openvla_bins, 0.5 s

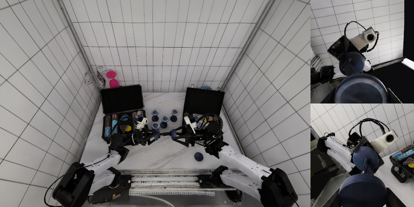R 102 165 648, -100 0 -5, -5 -38 92, 57. L 6 162 645, 97 -21 -13, -22 -48 -85, 61. Camera 892, 0 -64 -77

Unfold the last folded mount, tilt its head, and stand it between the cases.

128 139 162 143 161 148 45 132 132 169 149 92 134 54
